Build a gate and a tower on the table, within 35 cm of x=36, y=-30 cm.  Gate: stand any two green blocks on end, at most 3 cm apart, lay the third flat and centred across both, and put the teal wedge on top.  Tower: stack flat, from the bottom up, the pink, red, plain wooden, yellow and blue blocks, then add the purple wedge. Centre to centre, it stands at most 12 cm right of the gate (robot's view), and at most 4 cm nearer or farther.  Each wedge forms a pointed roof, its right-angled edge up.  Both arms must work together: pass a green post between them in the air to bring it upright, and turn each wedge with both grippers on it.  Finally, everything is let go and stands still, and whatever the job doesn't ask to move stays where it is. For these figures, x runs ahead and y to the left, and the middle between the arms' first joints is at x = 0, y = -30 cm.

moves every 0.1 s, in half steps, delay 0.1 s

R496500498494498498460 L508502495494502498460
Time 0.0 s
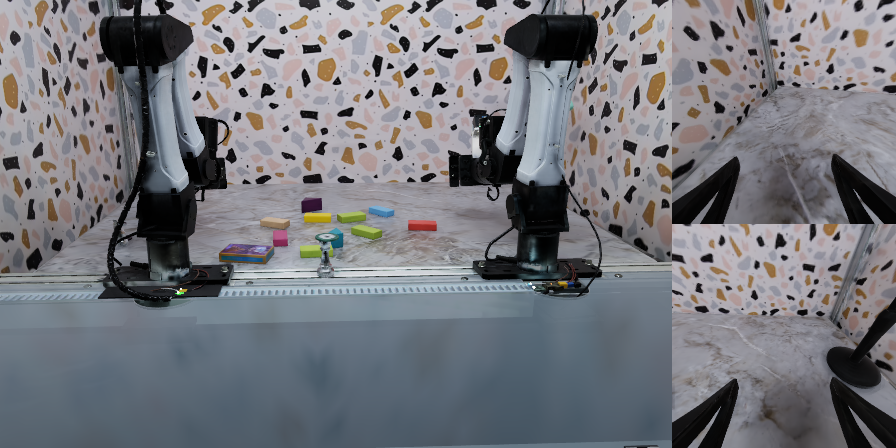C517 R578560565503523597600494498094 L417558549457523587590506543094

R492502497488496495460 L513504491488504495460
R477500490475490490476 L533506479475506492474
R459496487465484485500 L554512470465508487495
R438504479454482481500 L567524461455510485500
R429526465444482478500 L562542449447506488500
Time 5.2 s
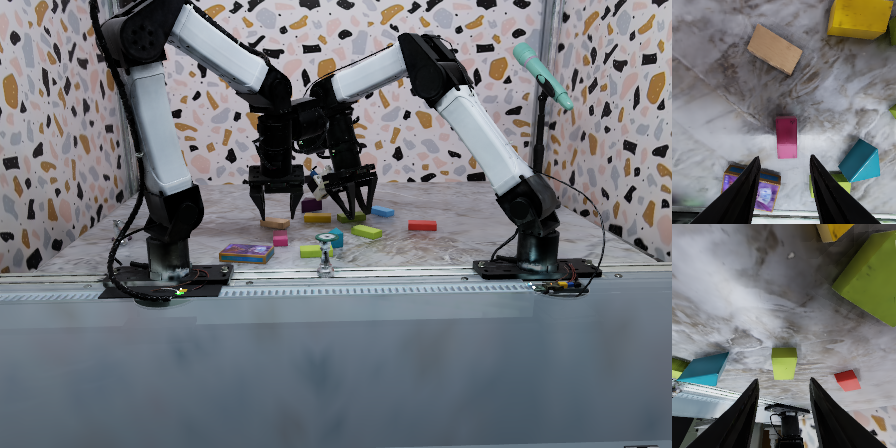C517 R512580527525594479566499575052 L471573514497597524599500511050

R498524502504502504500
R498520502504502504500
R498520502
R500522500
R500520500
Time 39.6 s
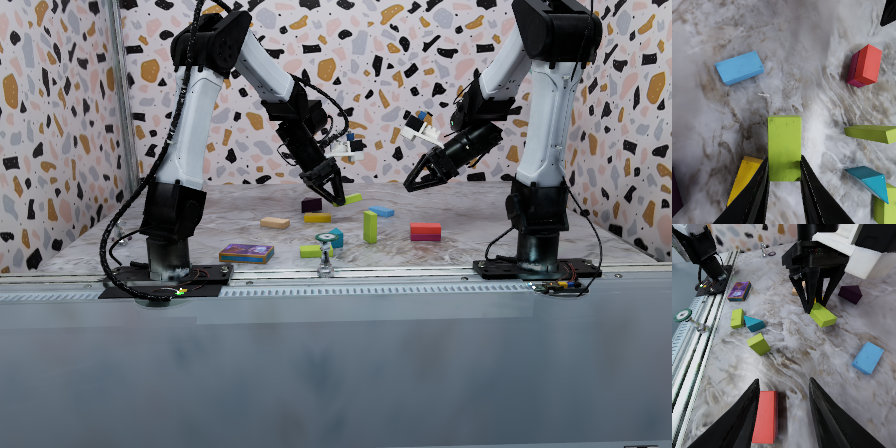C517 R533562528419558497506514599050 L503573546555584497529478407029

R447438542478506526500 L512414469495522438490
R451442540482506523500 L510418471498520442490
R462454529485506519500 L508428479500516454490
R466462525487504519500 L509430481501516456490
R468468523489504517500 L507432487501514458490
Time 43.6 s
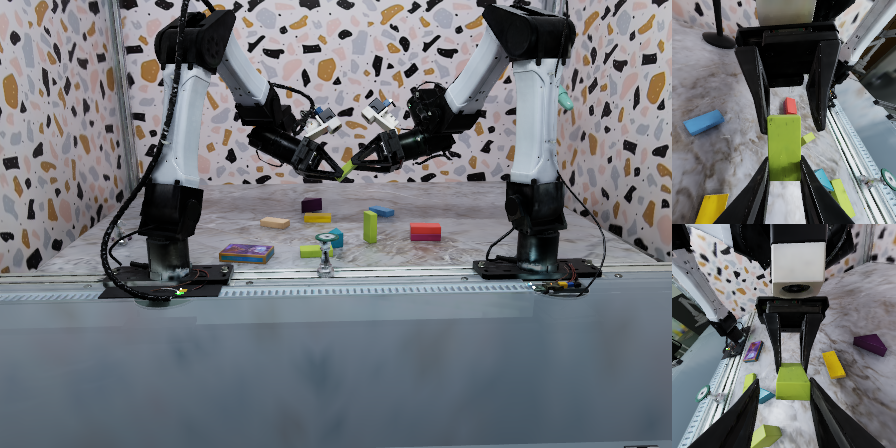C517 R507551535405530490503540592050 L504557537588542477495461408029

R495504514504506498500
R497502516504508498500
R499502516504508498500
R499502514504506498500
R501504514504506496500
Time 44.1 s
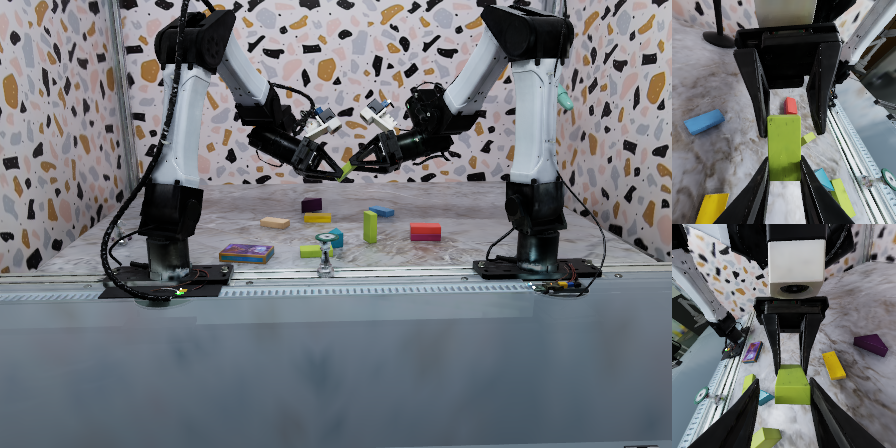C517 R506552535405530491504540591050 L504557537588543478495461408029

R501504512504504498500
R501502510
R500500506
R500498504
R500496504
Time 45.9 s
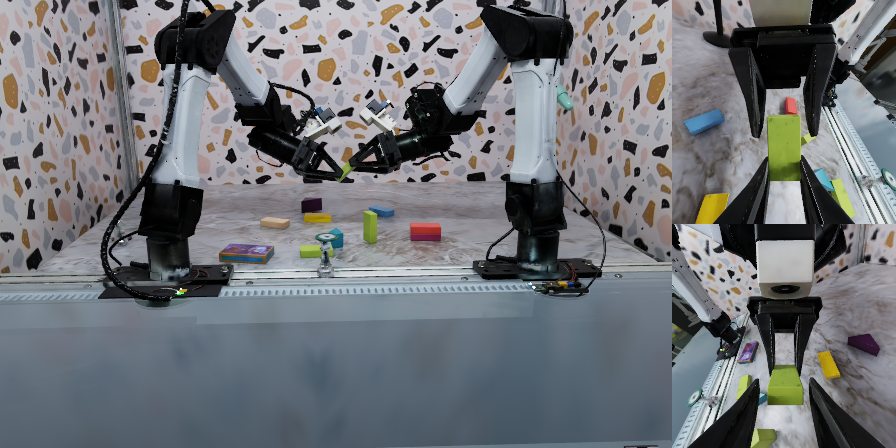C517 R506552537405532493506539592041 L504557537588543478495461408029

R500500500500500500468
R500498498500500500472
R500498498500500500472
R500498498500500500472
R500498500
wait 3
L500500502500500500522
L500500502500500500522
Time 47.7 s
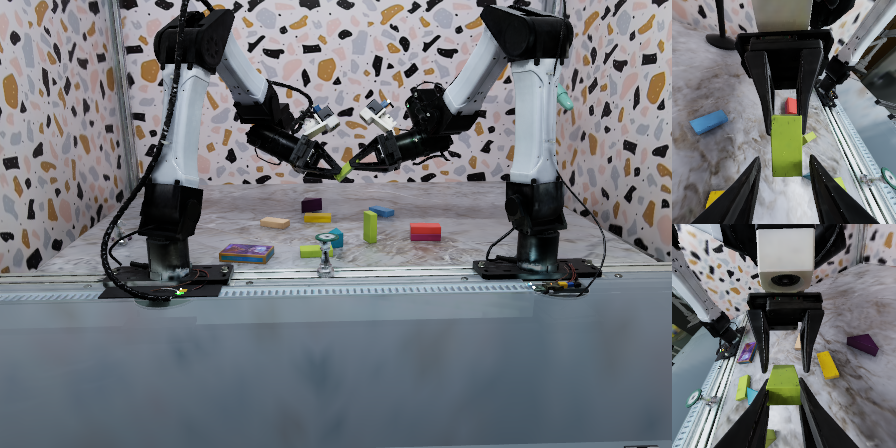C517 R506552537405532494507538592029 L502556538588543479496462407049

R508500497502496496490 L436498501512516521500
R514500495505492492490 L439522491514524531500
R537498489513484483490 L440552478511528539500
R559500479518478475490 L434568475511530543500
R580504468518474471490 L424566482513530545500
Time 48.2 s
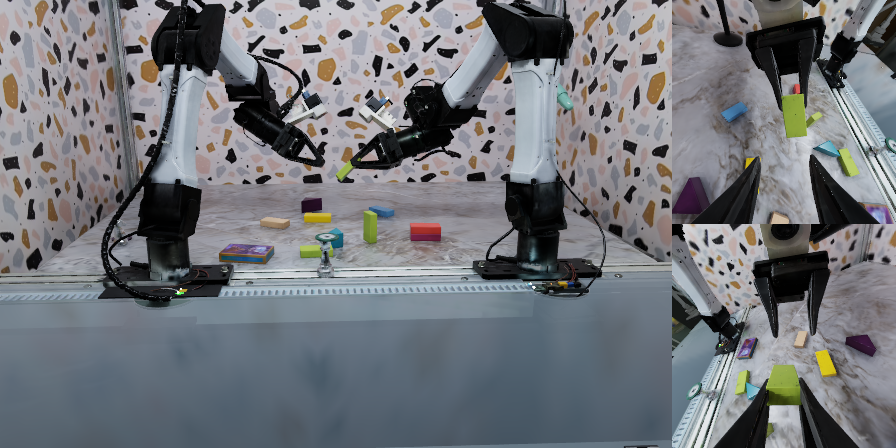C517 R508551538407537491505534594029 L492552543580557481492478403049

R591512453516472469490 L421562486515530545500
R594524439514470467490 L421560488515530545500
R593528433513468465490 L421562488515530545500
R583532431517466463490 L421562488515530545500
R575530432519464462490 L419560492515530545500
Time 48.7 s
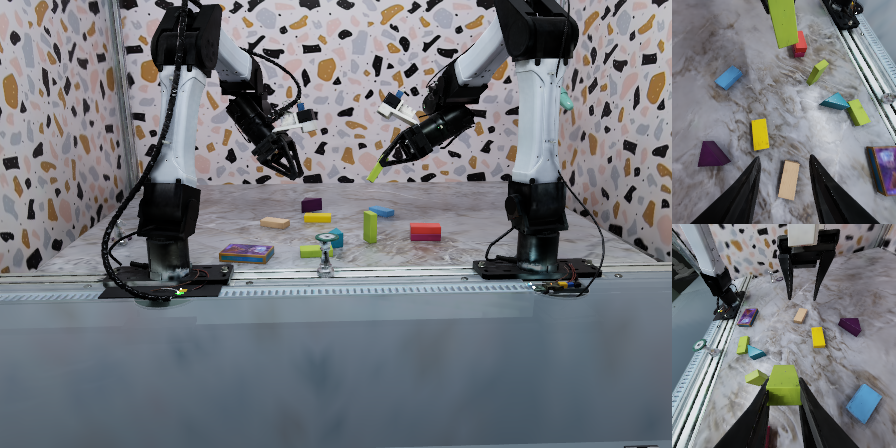C517 R523552535417553486496520598029 L480559544560578482482492402049

R559536435521462460490 L425556492515530545500
R546542440521464460490 L431552491515530543500
R526550448521464460490 L447550486517528543500
R510556447521466460490 L459552485517528543500
R494564448517468461490 L475544482515524535500
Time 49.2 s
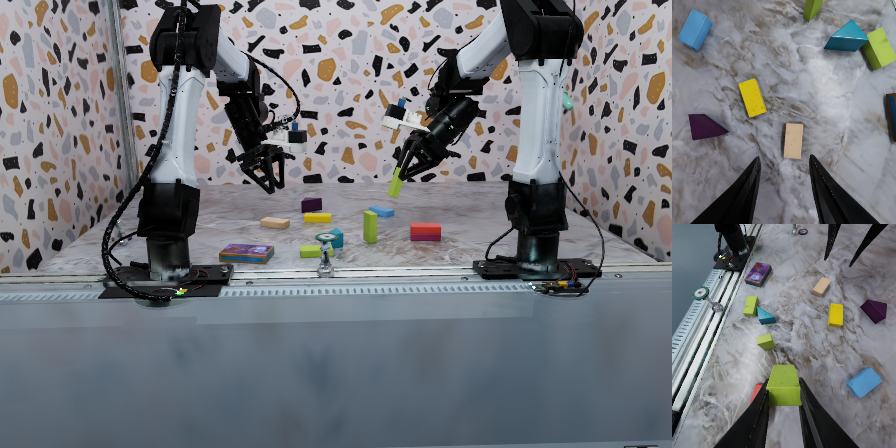C517 R530559527434573481478506597029 L468567546536592488468500405049

R489564455515476463490 L487534487512520525500
R490550473512484473490 L493524486507514517500
R492544481510490477490 L493518486501508512500
R495540484506494479490 L495514484498506506500
R492538479504494480490 L497512482496504504500
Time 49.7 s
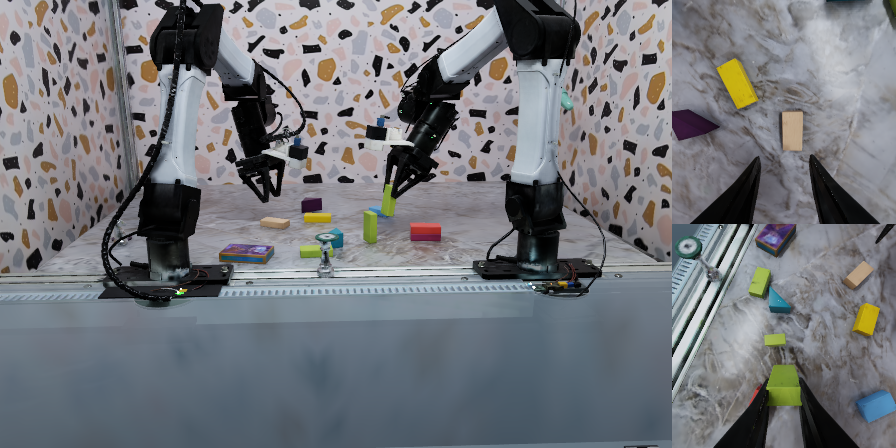C517 R525566521450584481462499593029 L466571546524597494461503408049

R500534480499498482490 L498510480494504504500
R505534482497500484490 L498510478492504503500
R505534484497500484490 L500508480494504502500
R502536480497498482490 L499506482494504502500
R502536478495498482490 L499502486
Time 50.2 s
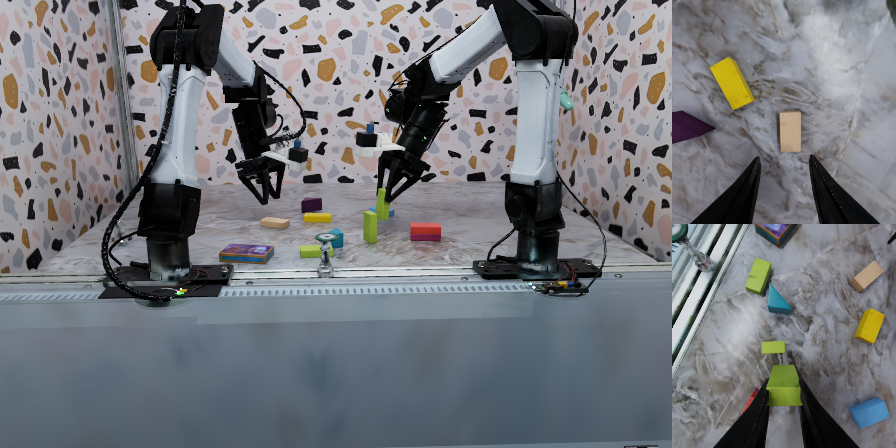C517 R522568520455588484458495591029 L466573545522597493460502409049

R504536480495498482490 L499498492
R503536482495500484490 L500498496
R505530486495500486490
R509526487493502490490
R511524489493502490490
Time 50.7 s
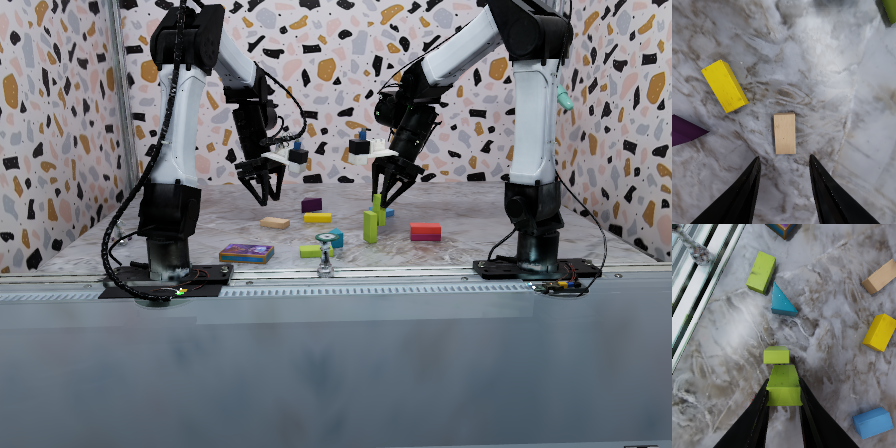C517 R521570518460590484455495589029 L466573544521597491459500409049

R511522489493502490490
R513522487491502491490
R513522487491502491490
R511520487491502493490
R511514487494502494490
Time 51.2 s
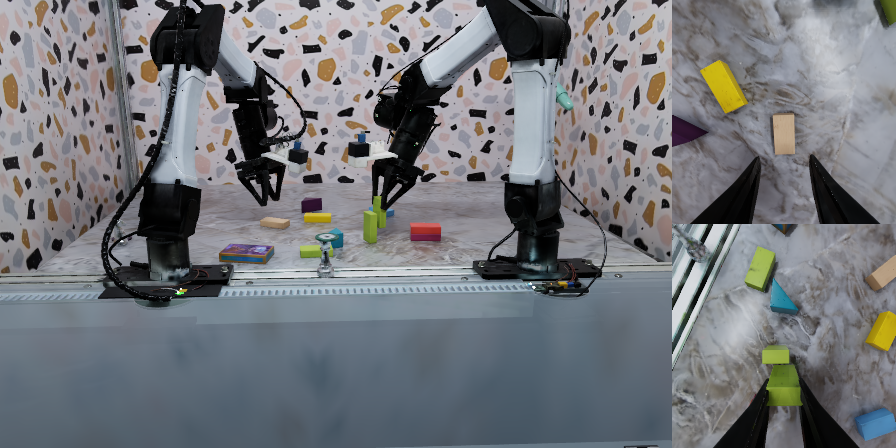C517 R521572518461591484455497589029 L466573543521597490459500409049

R509510489496502496490
R505504492
R502500496
hold
hold
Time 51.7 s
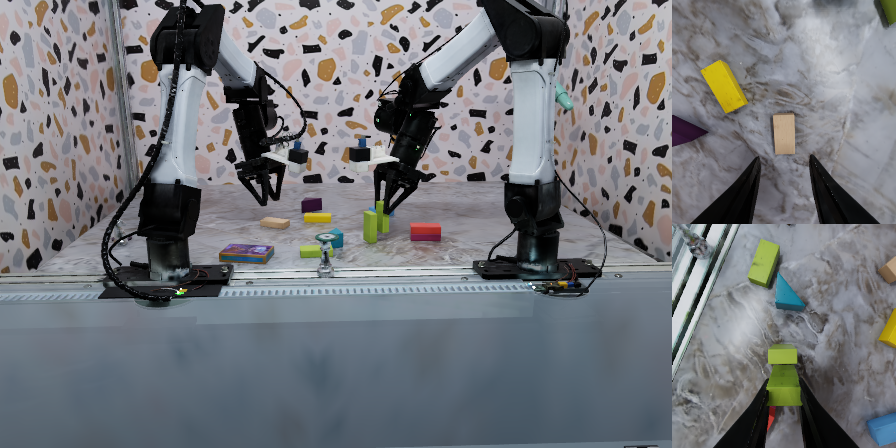C517 R522573517463591482456500590029 L466573544521597491459500409049

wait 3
R500506500 L502518498
R500514498 L506534496
R498514500 L506536496498500498500
R494512504 L506544494
R493512509 L504546498
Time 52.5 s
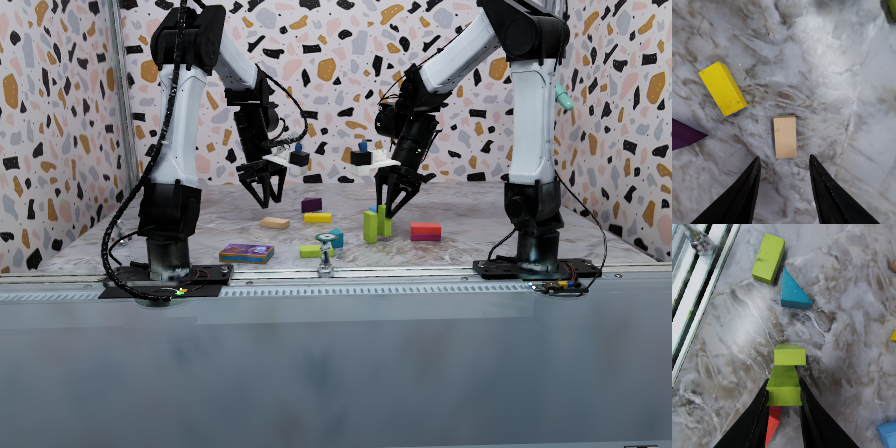C517 R523575516464591481456501590029 L467574544522597492458501409049

R493514509 L506552496
R495512508 L506548494
R493510509 L506544494
R495510508 L504540494
R494510506 L504542494
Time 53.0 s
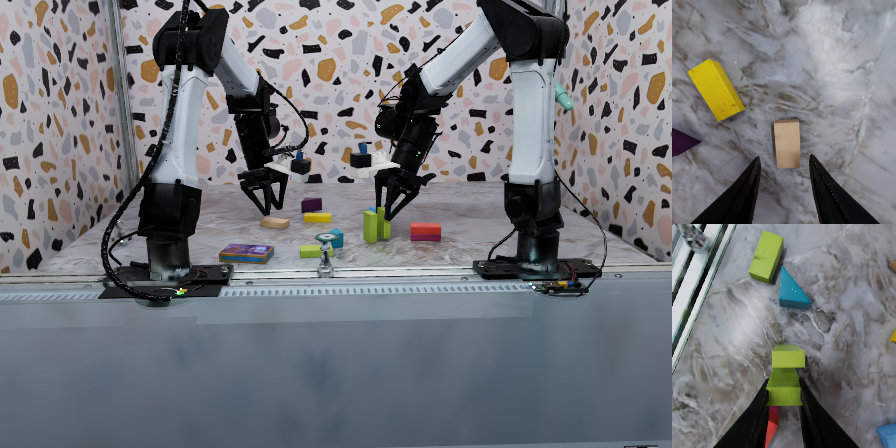C517 R523576516463591482456500590029 L467578544522597492457502410049

R496510506 L503544492
R494508506 L503542492
R494508506 L503540490494496500500
R494506506 L503534492
R496506506 L501530490
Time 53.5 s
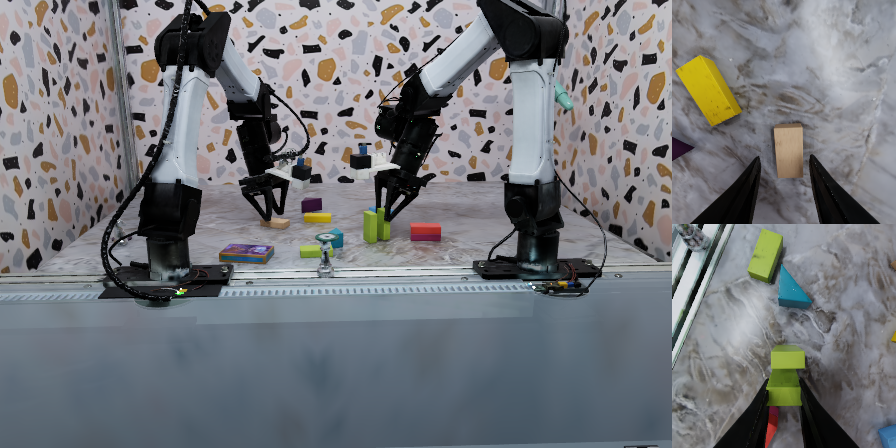C517 R523577516463591482456500590029 L468581544522597493457503410049

R496506504 L499526490494498500500
R498502504 L497526490494498500500
L497526488494498500500
L499526488494498500500
L499522490494498500500
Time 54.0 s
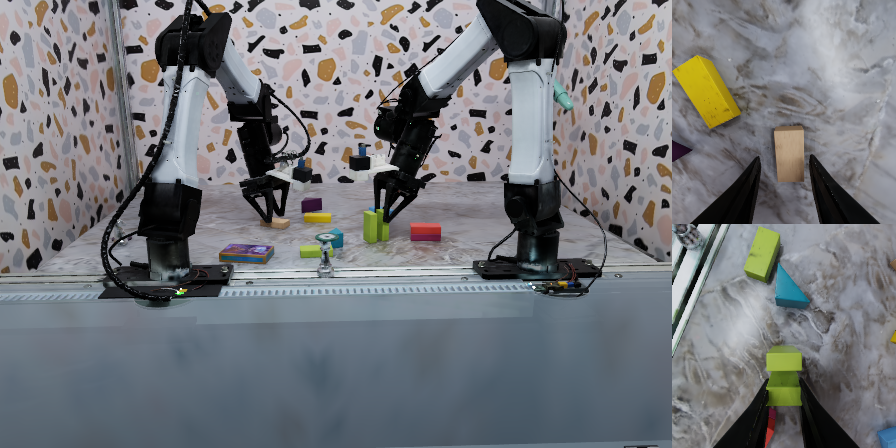C517 R522578517463591483456499590029 L468583544522597492458502409049

L500512496
L502504500
hold
hold
hold
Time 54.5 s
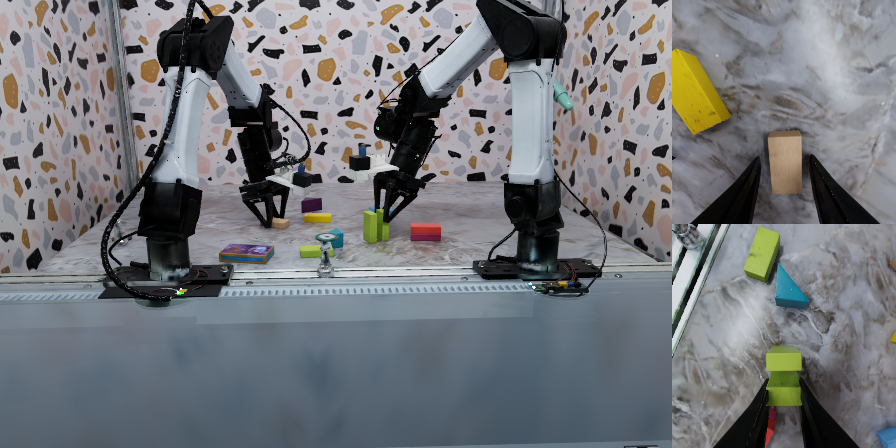C517 R522578517463591483456499590029 L468585543521597491458501409049

R500500500500498498522 L500500498500500498460
R500500500500498498522 L500500498500500498460
R500500500500500498520 L500498500500500498468
L500498500500500500472
L502498500500500500472
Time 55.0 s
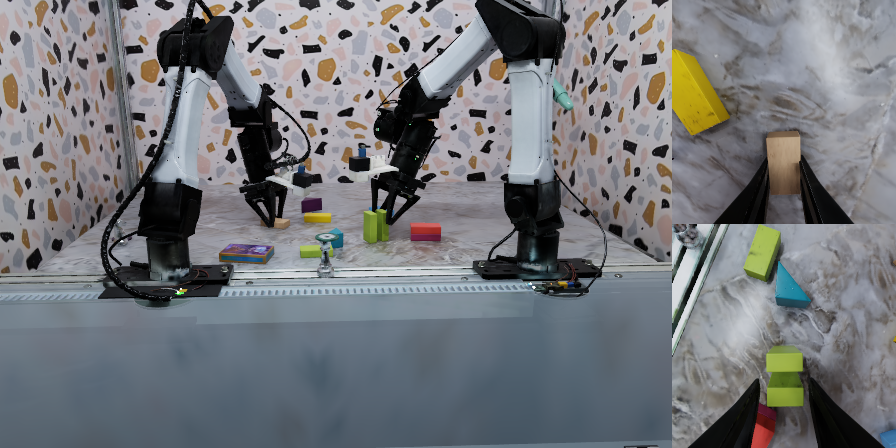C517 R522578517463591482456500590050 L468585543522597491458500409028

L500498500500500500472
R500484502
R500472502
R505450510502502500500
R513432513502506500500
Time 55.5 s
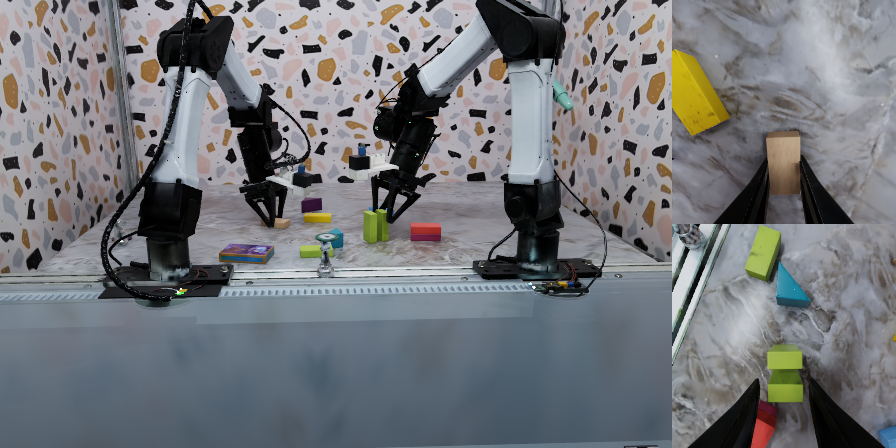C517 R522577517464592482456501590050 L468585543522597491458500409028

R531436532504514498500
R548446545504520496500
R560468554504524494500 L500486500
R562482553501522492500 L500474500
R560488556503520492500 L506448498
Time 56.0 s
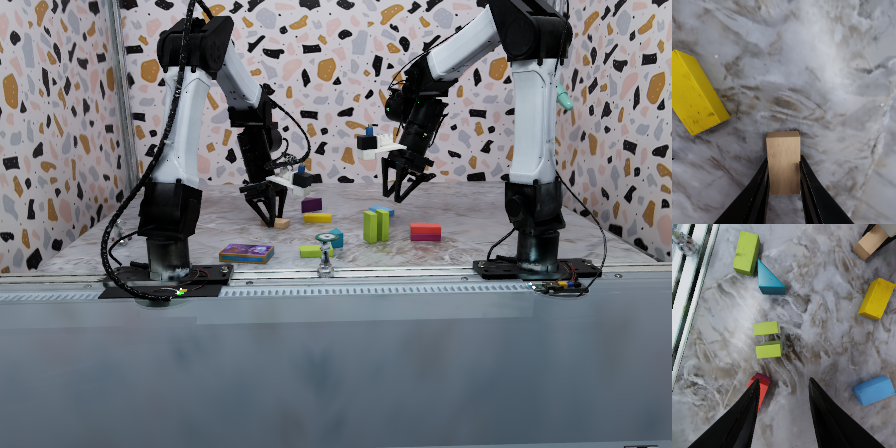C517 R529568525465593487467501594050 L468585543522597490458500409028

R557494560503518492500 L512422499502498500490
R557504560501518492500 L536412495504494498490
R557510560501518490500 L555416488504490498490
R557514560501520490500 L570432477500488500490
R555512560503520492500 L574444474498486500490
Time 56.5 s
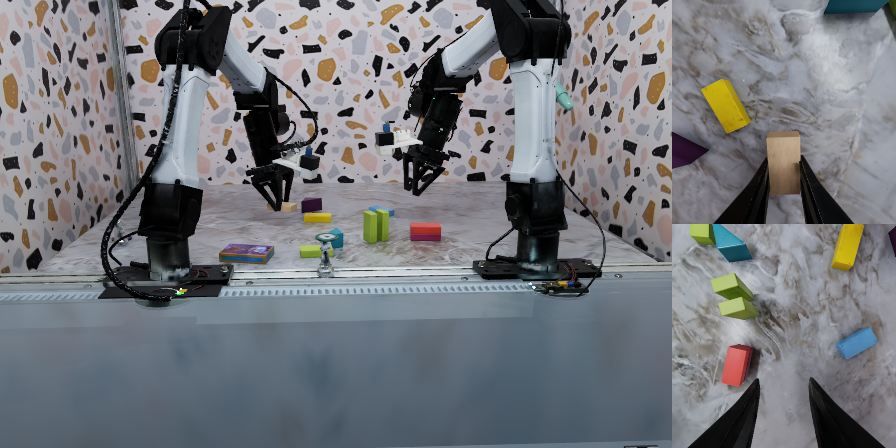C517 R540568537468594493481501598050 L473575542522597491460501409028

R555516560503518492500 L574450476500484500490
R553518558503518492500 L575448478502482500490
R544518555504516494500 L575446482504482498490
R538516549506514494500 L577446484506480498490
R529512544506514496500 L577448486506480498490
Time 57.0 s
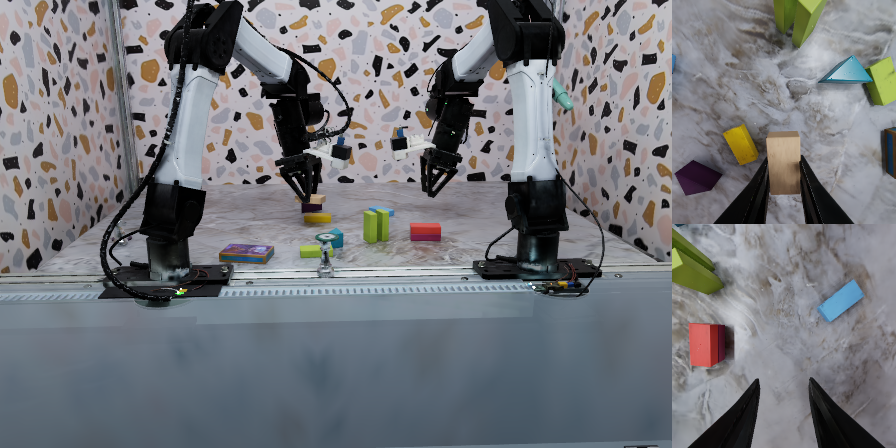C517 R550572547472596496494502600050 L489569535522597490465498406028

R525510540506514496500 L577450486506480500490
R521508535506512496500 L577452488506482500490
R518508531504512498500 L575458488504480500490
R512506523504508498500 L573470486502480502490
R507502517504506500500 L573480486502480504490
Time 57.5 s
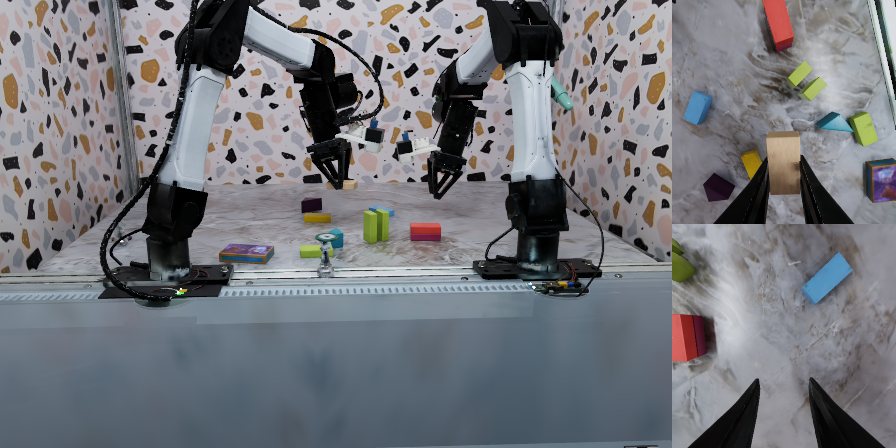C517 R554574552475597499500502600050 L506561531525597493472500404028

R503500514504506500500 L575486488502480506490
R503500512504504500500 L575486488504480506490
R503500512 L578484492504480504490
R503500512 L575486490504480504490
R503500510 L576490492504480504490
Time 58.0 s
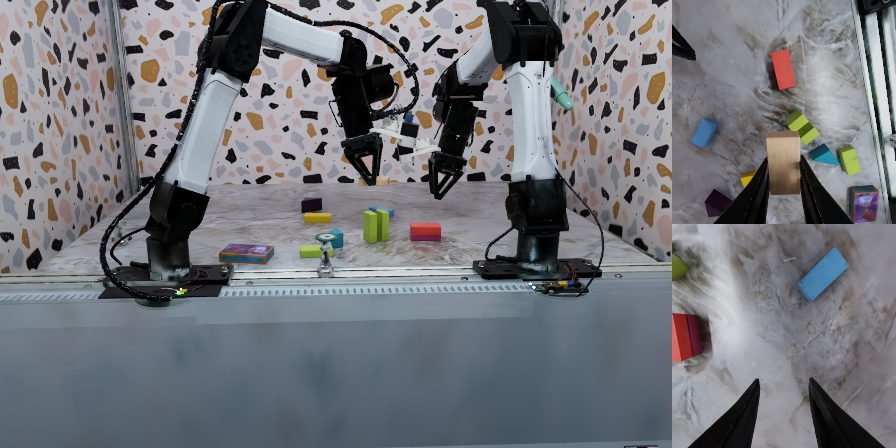C517 R555574553475597500501501600050 L522558525525597493479499402028

R503500508 L577496490504480504490
R500500506 L575510490504482504490
L573522490506482504490
L564536493506482504490
L556540500506484502490
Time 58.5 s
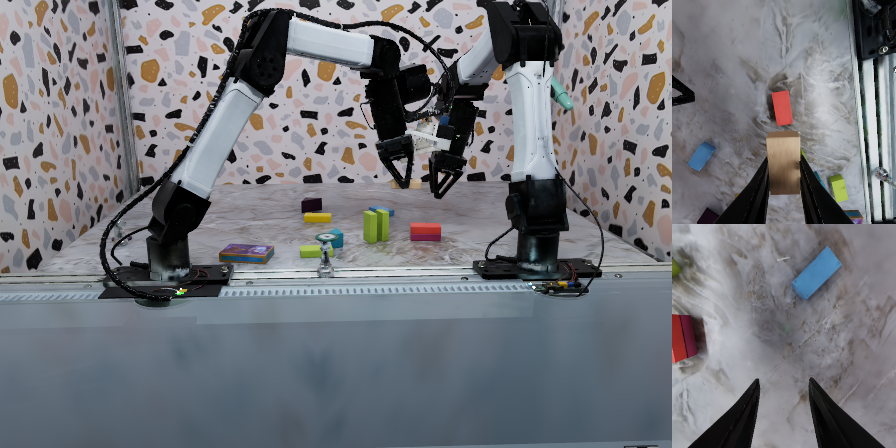C517 R555574554475597501503499600050 L537560520523597494486497401028

L545530511508486499490
L541524517512488495490
L540520519512488493490
L537518517512490493490
L529518516512492495490
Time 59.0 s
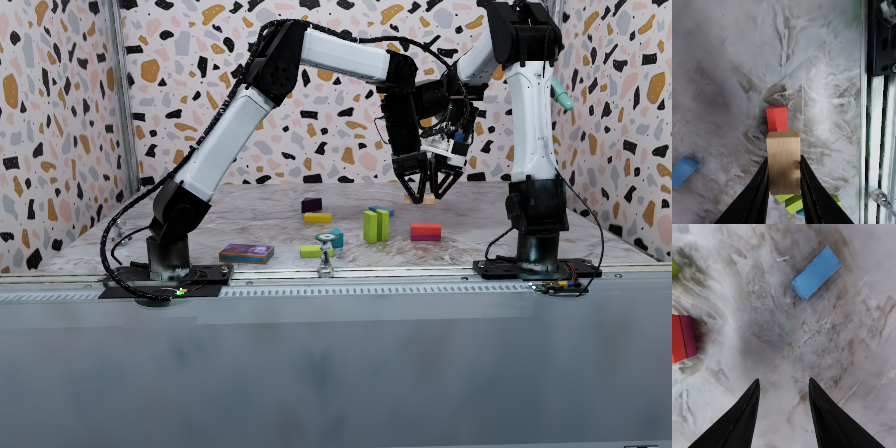C517 R555574554475597501503499600050 L542566518522597494493496400028

L521522516510494497490
L517522517510494497490
L515526515510494499490
L515528515508494499490
L515528515508496499490
